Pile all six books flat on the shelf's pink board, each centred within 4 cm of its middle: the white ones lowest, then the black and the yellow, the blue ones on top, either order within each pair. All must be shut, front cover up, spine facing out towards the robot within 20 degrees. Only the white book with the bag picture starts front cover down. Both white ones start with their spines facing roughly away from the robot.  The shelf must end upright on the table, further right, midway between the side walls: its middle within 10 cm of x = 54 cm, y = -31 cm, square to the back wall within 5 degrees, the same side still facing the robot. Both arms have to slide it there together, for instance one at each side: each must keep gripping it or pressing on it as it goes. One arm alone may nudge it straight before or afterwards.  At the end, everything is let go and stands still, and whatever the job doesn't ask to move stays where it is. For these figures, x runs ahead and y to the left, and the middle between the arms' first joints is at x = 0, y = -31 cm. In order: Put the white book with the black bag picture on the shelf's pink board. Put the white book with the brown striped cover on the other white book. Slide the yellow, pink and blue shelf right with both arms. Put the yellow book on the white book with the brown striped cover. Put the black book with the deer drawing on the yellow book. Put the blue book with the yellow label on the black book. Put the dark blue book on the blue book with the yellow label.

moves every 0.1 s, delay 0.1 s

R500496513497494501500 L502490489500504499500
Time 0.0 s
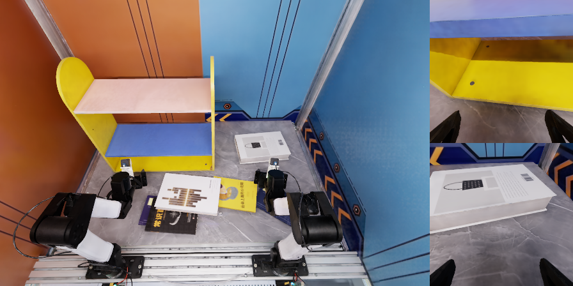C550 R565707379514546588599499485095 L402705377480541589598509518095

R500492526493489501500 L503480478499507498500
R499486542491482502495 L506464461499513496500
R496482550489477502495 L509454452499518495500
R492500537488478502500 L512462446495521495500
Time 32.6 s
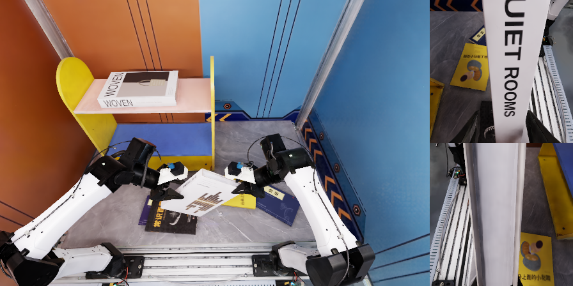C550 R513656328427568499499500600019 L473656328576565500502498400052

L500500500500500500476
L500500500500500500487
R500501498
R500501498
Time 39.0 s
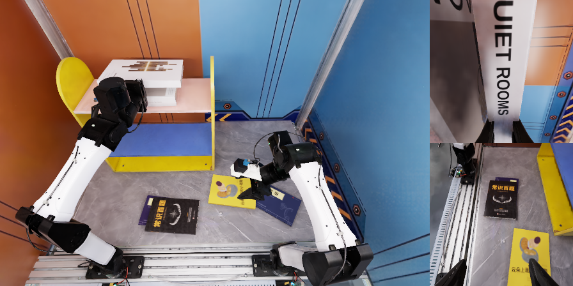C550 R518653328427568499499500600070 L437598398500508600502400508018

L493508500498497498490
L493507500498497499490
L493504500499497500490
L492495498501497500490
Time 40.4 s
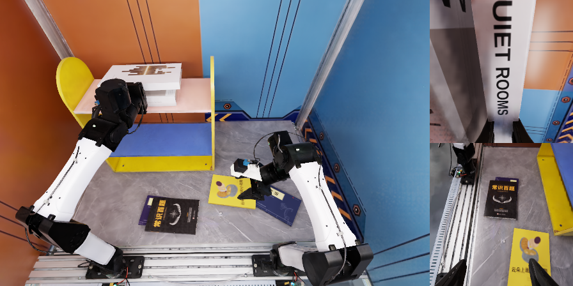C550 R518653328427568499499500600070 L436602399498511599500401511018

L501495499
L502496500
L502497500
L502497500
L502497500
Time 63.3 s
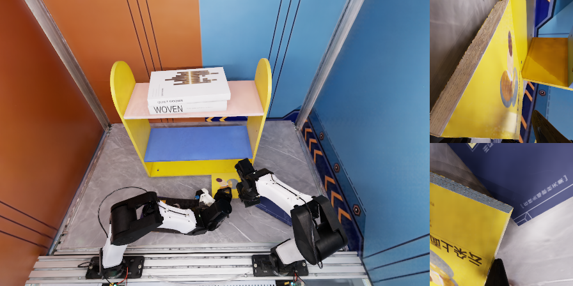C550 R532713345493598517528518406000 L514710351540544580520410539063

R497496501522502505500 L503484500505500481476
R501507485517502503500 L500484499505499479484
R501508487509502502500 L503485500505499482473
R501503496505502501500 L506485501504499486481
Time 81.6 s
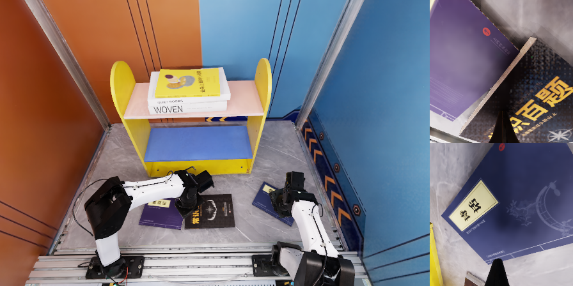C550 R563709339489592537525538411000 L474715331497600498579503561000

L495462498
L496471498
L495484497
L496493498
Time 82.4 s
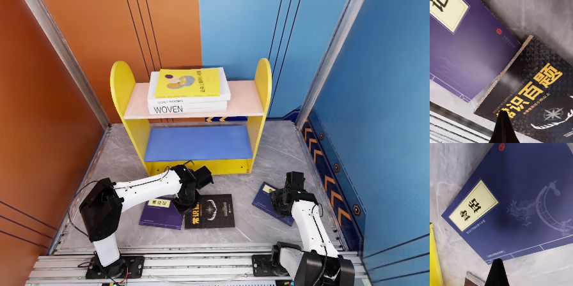C550 R563709339489592537525538411000 L472707330496600497579505561000

L501495502
L501497501
hold
hold
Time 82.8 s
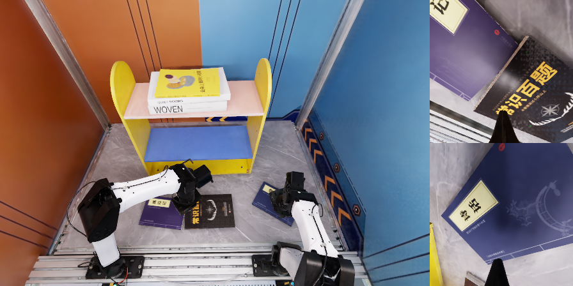C550 R563709339489592537525538411000 L472705330497600498580504560000

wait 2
R485497503497495501500 L490495506501497498500
R471495506494489501500 L479490512501494495500
R448494507490481500500 L460483518503489491500
R435495505486477498500 L447482519504486489500
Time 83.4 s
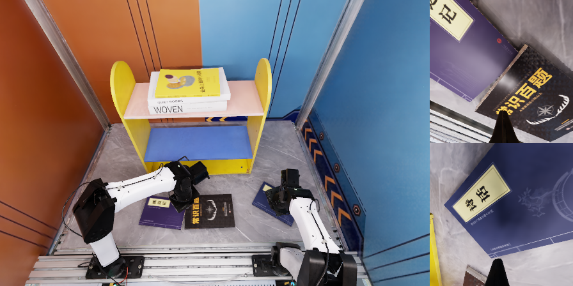C550 R559708340487593535530537412000 L470703332499600498578502562000

R424498494484475495500 L438483515506484487500
R421500487483475493500 L436485513509484485500
R423503474485476490500 L434490507512484485500
R427506466486477488500 L434492503514483486500
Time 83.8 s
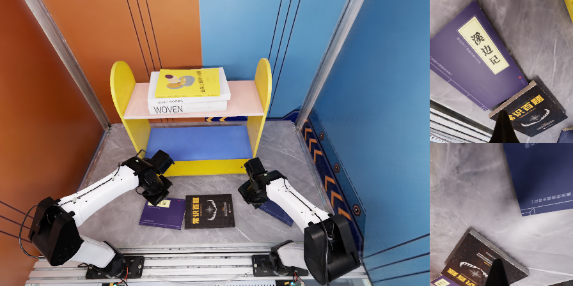C550 R528705341480597516562525426000 L445694338513599508560486579000

R433508455488478485500 L436498496518483487500
R438510449490479484500 L438502493521482489500
R447511444493480483500 L445509489523483492500
R456512442495482483500 L453511491524485495500
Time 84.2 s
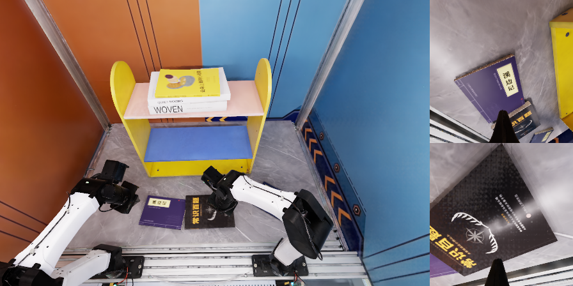C550 R501706327487599502584512448000 L420692333519593531534464587000

R472517451497487485500 L467513496521489498500
R485522461498491486500 L476511500518493500500
R500529478499497488500 L489506507512499501500
R507532491500500491500 L496503510508502500500
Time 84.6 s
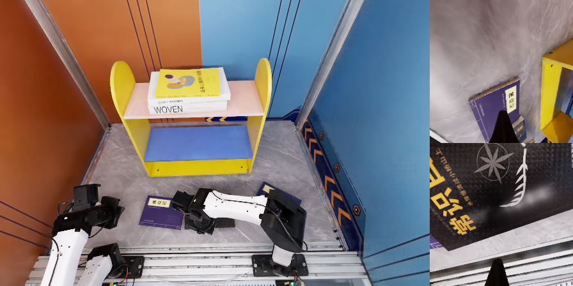C550 R487711311497600498594502465000 L408696327513585551517447583000

R509527498500501494500 L500500512505503500500
R511523499500501494500 L501501512505503500500
R513519498499501494500 L500501511504502500500
R513518498499501494500 L500502511504502500500
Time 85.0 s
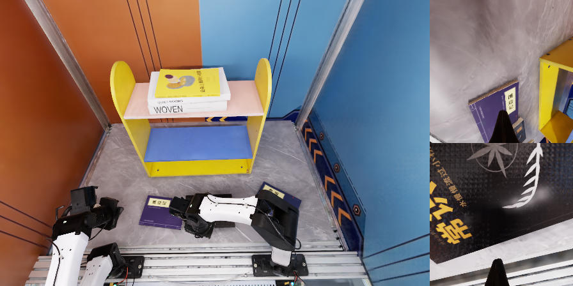C550 R486716311498600498594502465000 L408696328513584553518445582000

R515518497499501493500 L500501509503501500500
R515518496499500493500 L499500507
R515516496499500492500 L499499505
R516514496499500492500 L500499503
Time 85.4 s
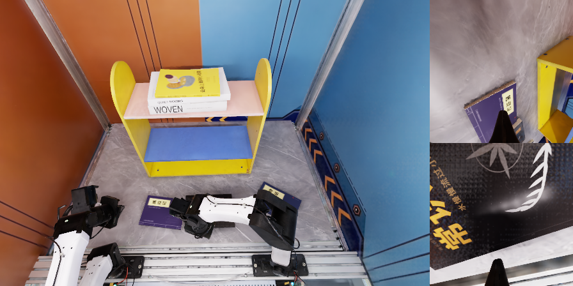C550 R485718311497600499593502465000 L408696330514582555519443580000

R516513497499501492500
R516512497499501493500
R516512496498501493500 L500501499
R514510496498500493500 L500501498
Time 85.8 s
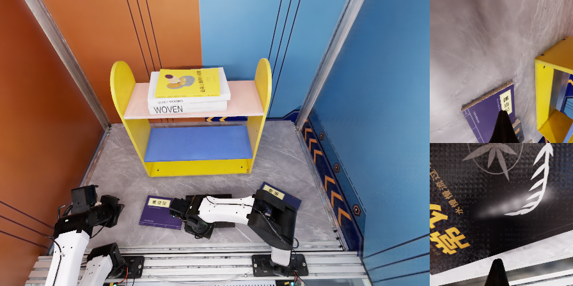C550 R486719311498600499593501464000 L407696331513582556519442579000

R510506497499500495500 L500501498
R506502498 L500501499
R505500499
R503500499
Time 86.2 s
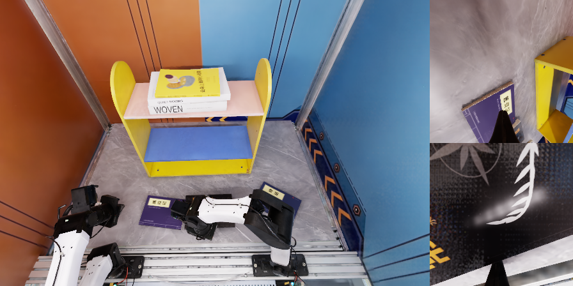C550 R489721310503600498593497464000 L407696331514582556519442579000

R502500499
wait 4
R500498500 L507502511502502503514
R500498500 L513504522504505505509
R501498507500503500500 L528504537509507507516
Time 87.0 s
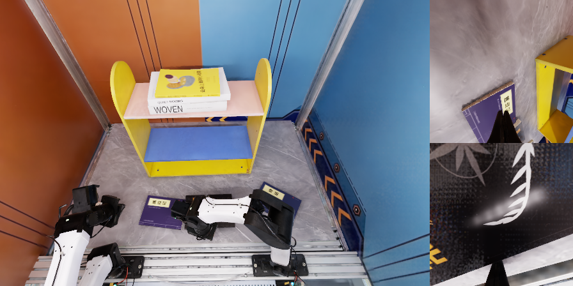C550 R489721310503600498593496464000 L409697331515582555522443579007

R501498513500505500500 L535501549515505508508
R501498521500508500500 L549496551521503505518
R499498529500510501500 L556490551526500501512
R496498536501511502500 L562484541529498495517
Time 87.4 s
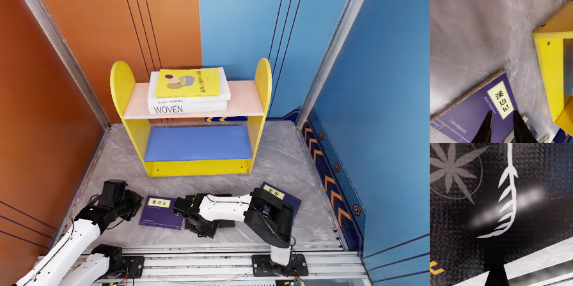C550 R491721313505600497591494460000 L425703340519581555539442572027

R495498542502512502500 L567480533530497490511
R495498544502512502500 L569476519529497484516
R496497545503512502500 L570474510527496479511
R498498545503511502500 L562472500523496476513
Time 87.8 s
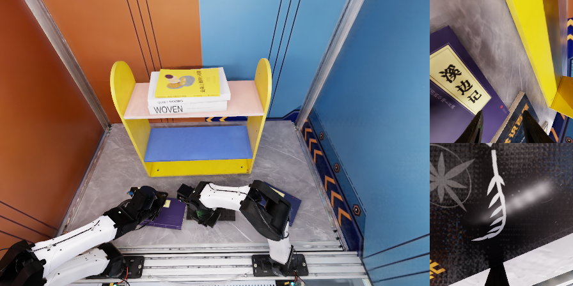C550 R492721323505600494585493448000 L448706342528569566544429555048

R501498546504512502500 L555471495520495475508
R503498543504511502500 L541470496517494476508
R504498541504510502500 L531472497513494478500
R500498531504507502500 L521475503510493483500
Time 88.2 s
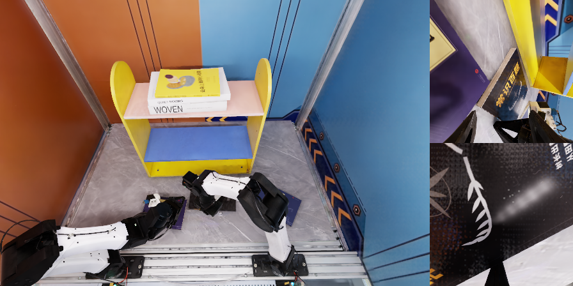C550 R495721334505600493578492438000 L466705337541554573534416543060

R497498521504503502500 L518478507508493488500
R500496512510507507500 L516481509506494491500
R505494507516513512500 L519481508505495492500
R511492505521519516500 L522477510505496492500
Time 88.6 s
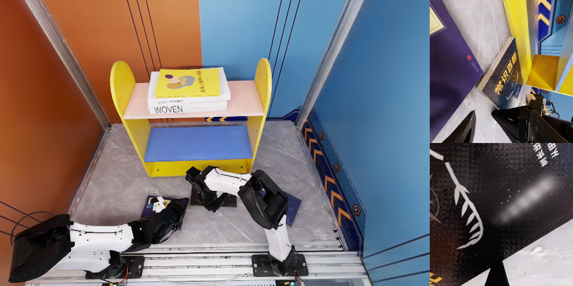C550 R497721337503600496574495433000 L470705336542550576528413541061

R513490504523522517500 L524476509505496492500
R507488509525523520500 L523478509505496493500
R503485511527523521500 L522480508505496493500
R495488515521517517500 L521481508505497493500
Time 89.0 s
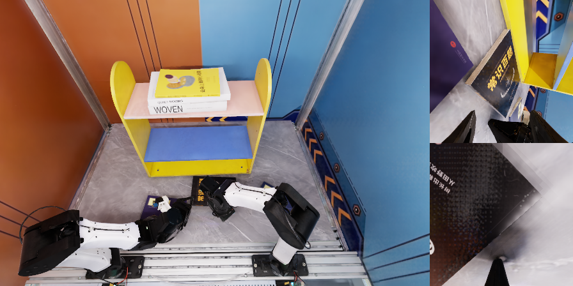C550 R506721333493599513559515420000 L475704336543549576527413541061

R487491517515510513500 L521481508504497493500
R481495520510505510500 L522481507504497493500
R483499516508502508500 L523480507504497493500
R487499512506501506500 L518482507504497494500
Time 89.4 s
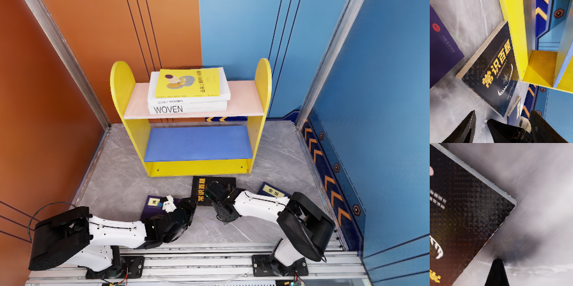C550 R507720334487596525548528417000 L480703337543548576526412540061

R489499510505500505500 L512482507504496494500
R490497509505500504500 L508483507504496494500
R490497508504500504500 L507483506504497494500
R491497508504499504500 L507483506504497495500
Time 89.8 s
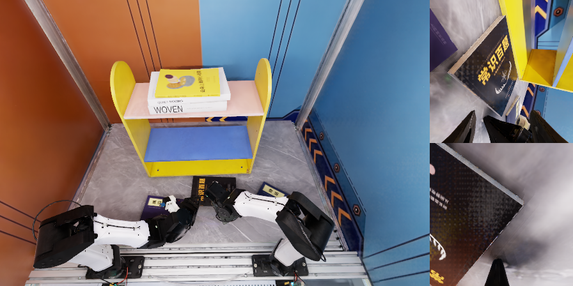C550 R506721335486595527546530417000 L482703337543548577526412540061

R491497508504499504500 L507483506504497495500
R492497507504499503500 L506485505503497495500
R494498505503499502500 L504490504502498496500
R496498503 L501496502
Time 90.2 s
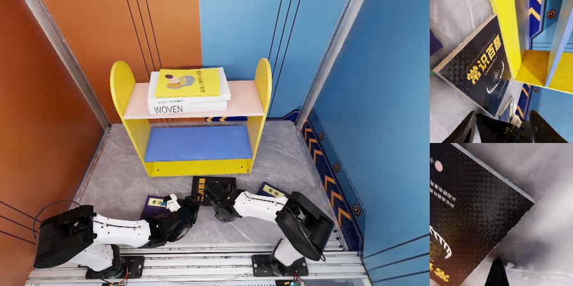C550 R505721336483594529545533417000 L483700338543544579522410538061

R498499501
hold
hold
hold
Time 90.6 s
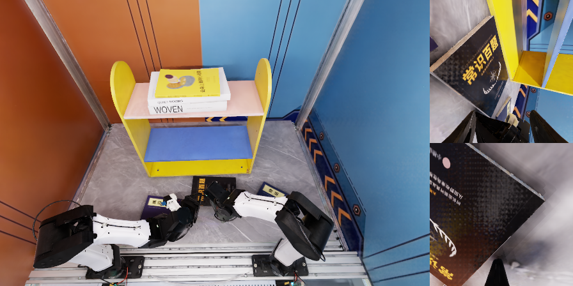C550 R504720337482594530545535418000 L483699339543543580520410538061

hold
R500500505500502500500
R500499510501503501500
R501499515501505501500
R500497518502506501500
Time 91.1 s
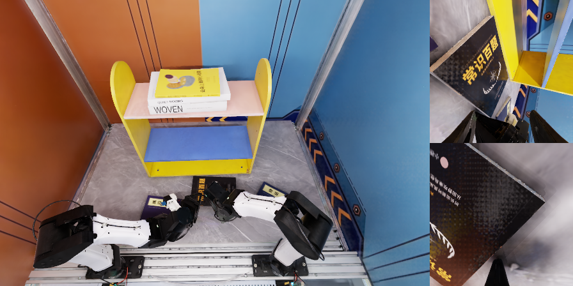C550 R504721337483594530546535418000 L483699339543543580520410538061

R502496521501507501500
R503496522501508501500
R500496527502509501500 L508510503
R497496532503509502500 L516519506
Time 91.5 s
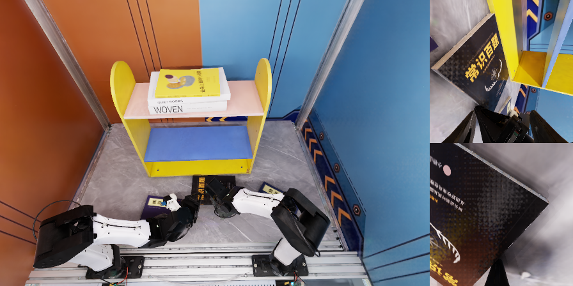C550 R504721341484594531542535416000 L484699339543543580520410538061

R494493538503509502500 L520524508
R493489543503510502500 L521520509
R493479544505510502500 L516508506502501496500
R493470546509509504500 L511501504502501496500
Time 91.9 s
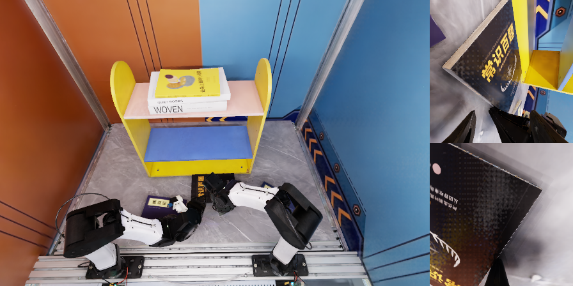C550 R504721343487596526540529413000 L488708340541546579524411539061

R492464547513509505500 L506498502502501496500
R492464547516508506500 L504498501501501497500
R492461548517508506500 L502500500
R492460549518508507500
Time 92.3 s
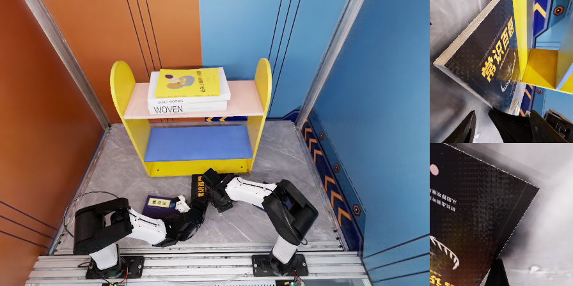C550 R504719343490598519540521411000 L490709341542543580521410538061

R492458550518508507500
R491458550519508507500
R491458550520508507500
R491457551520508507500
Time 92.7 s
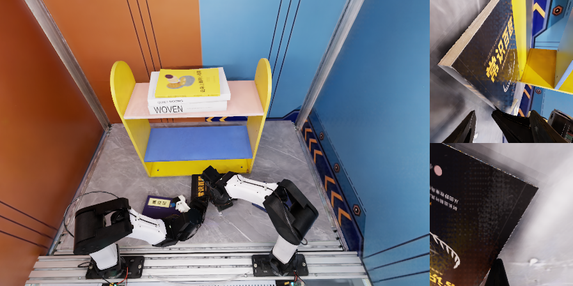C550 R504717343491598517539519410000 L491709341543543580520410538061

R491457551521508508500
R491457551521508508500 L499502499
R491460551521508508500 L499502500
R491461551521508508500 L498502500
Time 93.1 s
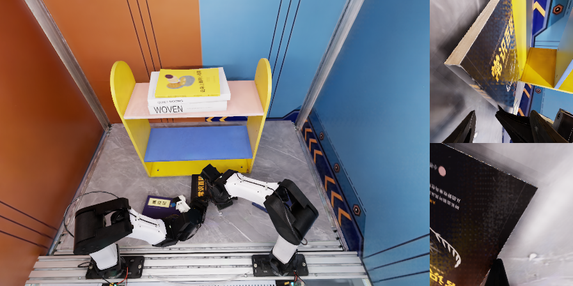C550 R504715343492598516539518410000 L491709341543543579520409538061

R491462551522508508500 L498502500
R491463551522508508500 L498501500
R491463551522508509500 L498501500
R491463551522508509500 L498502500
R491463551522508508500 L498502500
R491463551522507508500 L498501500
R491463551522508509500 L498501500
R491463551522508509500
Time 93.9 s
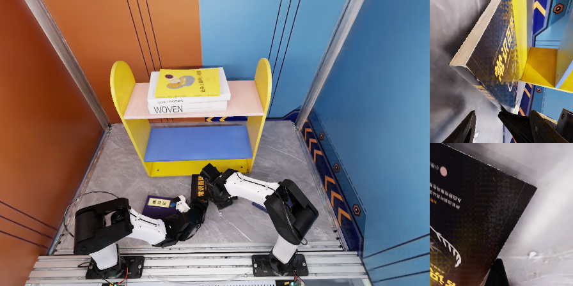C550 R504715344492598516539518410000 L491709341544543579520410538061

R491464551522508508500
R491464551522507508500
R491464551522508509500 L500500510
R491463551522508509500 L500500519
R491464551522508508500 L501499524
R491464551522508508500 L505496522
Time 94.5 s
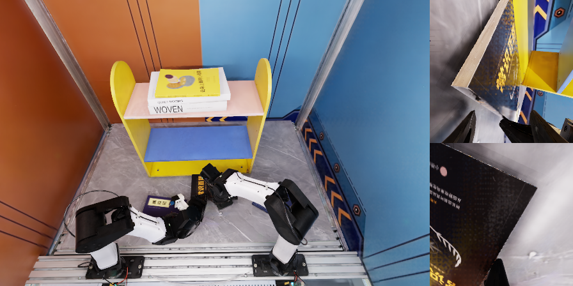C550 R504715344492598516539518410000 L488710345541544580521410539061

R490463551522508509500 L511492515501503498500
R491464551522508508500 L513490509502503497500
R493473534522504509500 L510488503503501491485
R495483517521500509500 L507485501504500484485
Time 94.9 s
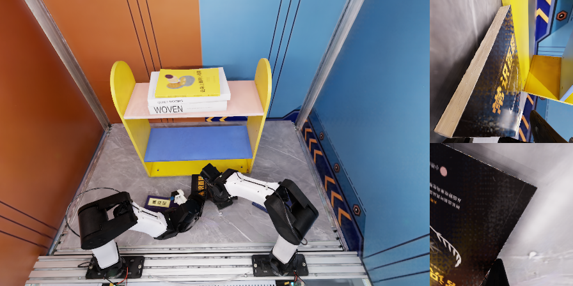C550 R504715344492598516539518410000 L488711349541545579522411539058

R498492501521497509500 L504482500505498479475
R499503485517494507500 L503477500506497475483
R498502488511495505500 L505479501506497478476
R495498496506498505500 L507481502505497483484
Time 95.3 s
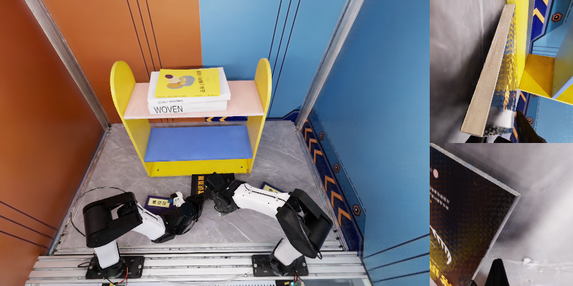C550 R506716340487595529542532415000 L487711348545539580513408537027

R514488507506503505500 L508484502504498487476
R537485506505506504500 L508486501504498489483
R558485501503509503500 L506493500503500495487
R564485499502509502500 L505500498501501499489
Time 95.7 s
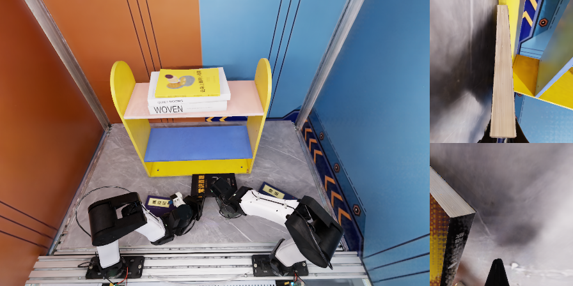C550 R512716340485593534539537416000 L488708349547530583500406534012

R563489494500507501500 L504485492500501499489
R563493491498505500500 L504471486500501499489
R562494489497504500500 L502448479501501500490
R561494488497503501500 L501429475
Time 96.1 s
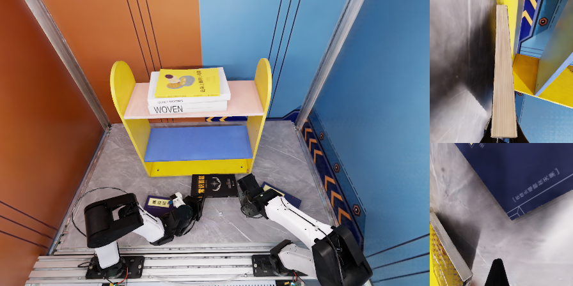C550 R535712341489592539526540412000 L488705347547531582502406534012

R552495492493507501500 L497407481506499496490
R542497496490511501500 L492394489509496495490
R545498501485519502500 L490388495511495496490
R554492508484528503500 L487385497512496497490
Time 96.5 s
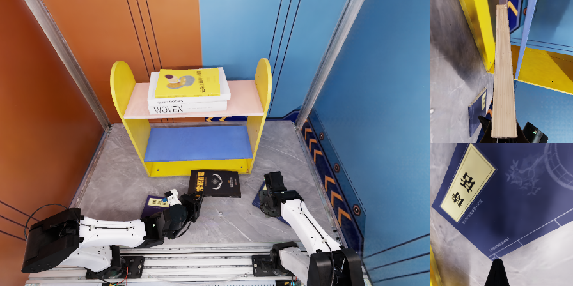C550 R554712339497595533513533406000 L487681339550527582502405530012

R569490506483536504500 L484385496512496499490
R575493498481539506500 L483385494512497499490
R573497486481539508500 L481384493512498499490
R568499479481537509500 L480382492513498499490
